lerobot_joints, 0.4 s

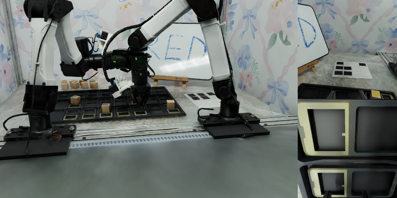R joints 62 106 69 -52 1 -30, 154 -20 33, 0 -1 -100, 100 2 0, 36. L joints -21 105 35 77 65 -10, 288 22 191, 4 -100 6, -100 -4 8, 27. Camera -756 90 373, 93 -15 -32, -16 -99 0
{"right_j1.pos": 61.7, "right_j2.pos": 106.5, "right_j3.pos": 68.5, "right_j4.pos": -52.1, "right_j5.pos": 0.9, "right_j6.pos": -29.8, "right_grip.pos": 39, "left_j1.pos": -21.2, "left_j2.pos": 105.0, "left_j3.pos": 35.4, "left_j4.pos": 77.1, "left_j5.pos": 65.1, "left_j6.pos": -10.1, "left_grip.pos": 28}

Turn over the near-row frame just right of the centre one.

{"right_j1.pos": 61.8, "right_j2.pos": 108.4, "right_j3.pos": 67.1, "right_j4.pos": -47.9, "right_j5.pos": 1.1, "right_j6.pos": -28.9, "right_grip.pos": 39, "left_j1.pos": -21.2, "left_j2.pos": 105.0, "left_j3.pos": 35.4, "left_j4.pos": 77.1, "left_j5.pos": 65.1, "left_j6.pos": -10.1, "left_grip.pos": 29}
